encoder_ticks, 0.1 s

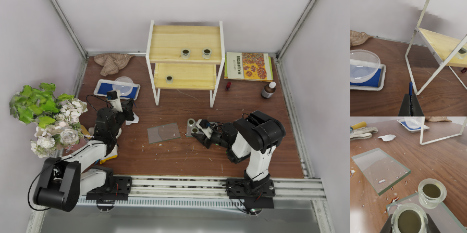R joints 28 109 10 76 -31 -12, 248 -78 27, 45 82 -35, 88 -48 -1, 34. L joints -10 66 16 37 9 -16, 339 217 151, 91 -33 -23, -26 -92 31, 2. Camera -146 -8 949, 46 3 -89, 2 -100 -2
2366,3288,2163,2916,1691,1917,34,1929,2797,2224,2466,2154,1864,2

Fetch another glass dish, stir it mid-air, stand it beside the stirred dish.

2366,3287,2161,2914,1692,1918,23,1982,2834,2199,2484,2203,1873,0
